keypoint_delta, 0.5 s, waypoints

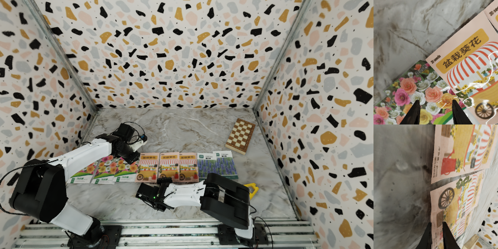R -88 774 269, -2 75 66, -5 -66 75, 15. L -266 733 388, 7 96 27, 77 12 -63, 40. Camera 797, 1 77 64, 100 -1 0

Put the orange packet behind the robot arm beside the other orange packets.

R502485485501502499501496505 L500500500503501497496500502
